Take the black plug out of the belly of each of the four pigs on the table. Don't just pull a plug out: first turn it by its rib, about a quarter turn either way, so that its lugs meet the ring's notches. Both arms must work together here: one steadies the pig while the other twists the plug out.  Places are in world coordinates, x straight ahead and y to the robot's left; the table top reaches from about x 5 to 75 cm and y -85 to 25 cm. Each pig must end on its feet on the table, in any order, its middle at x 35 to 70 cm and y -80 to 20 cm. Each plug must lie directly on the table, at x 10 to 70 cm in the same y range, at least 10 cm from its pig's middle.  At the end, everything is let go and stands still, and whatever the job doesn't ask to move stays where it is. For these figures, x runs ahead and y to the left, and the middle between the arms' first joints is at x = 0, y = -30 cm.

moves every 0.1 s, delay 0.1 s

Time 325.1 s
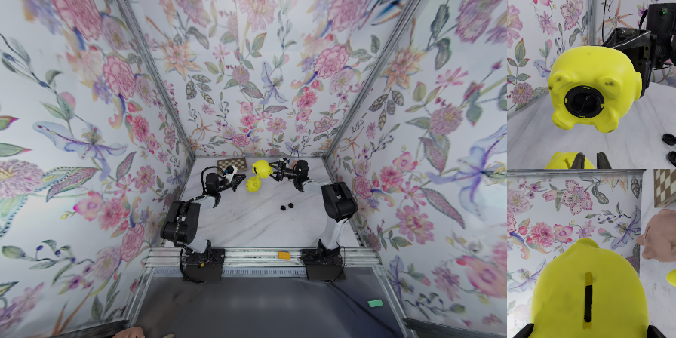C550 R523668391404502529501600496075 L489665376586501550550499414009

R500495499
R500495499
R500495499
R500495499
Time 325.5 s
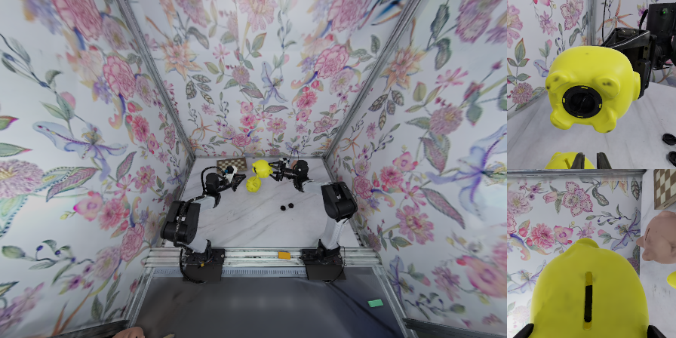C550 R523667391404502530501600497075 L489665376586501550550499414009

R500495499
R500495499
R500496499
R500497499
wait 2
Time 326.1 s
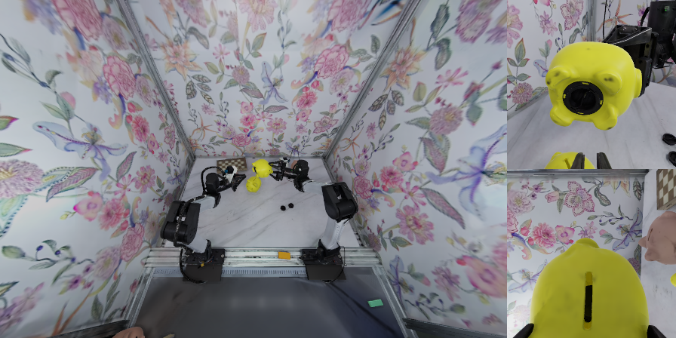C550 R523666390404501530501600498075 L489665376586501550550499414009

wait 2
L508500505502502501500
L516500509504503502500
L516498509505503502500
L517492511508504502500
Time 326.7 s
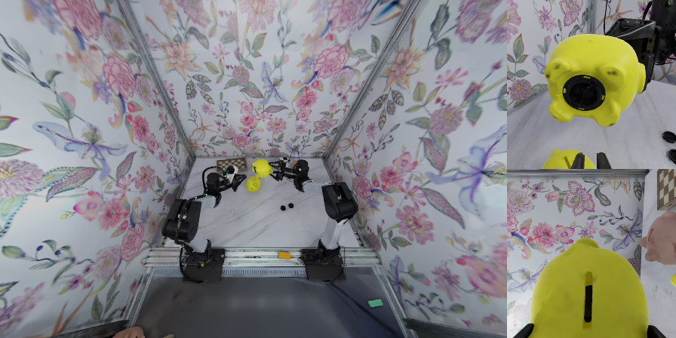C550 R523666390404501530501600498075 L492668378587503549549498413009

L515488511509503502500
L515488512510503502500
L513489508508503501500
L511490508507503501500
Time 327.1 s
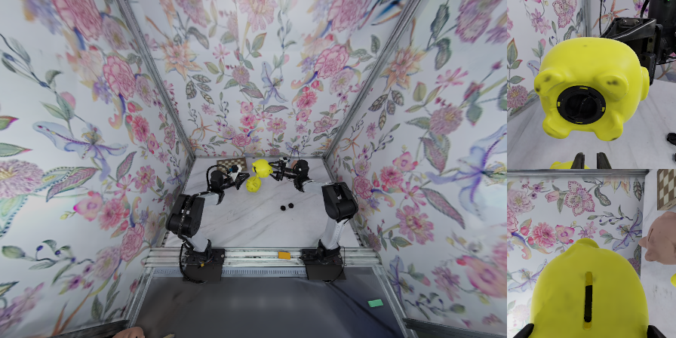C550 R523666390404501530501600498075 L495667380588502547547503412009

L510490508507502501500
L511489508508503501500
L512490507508503501500
L511491508507503501500
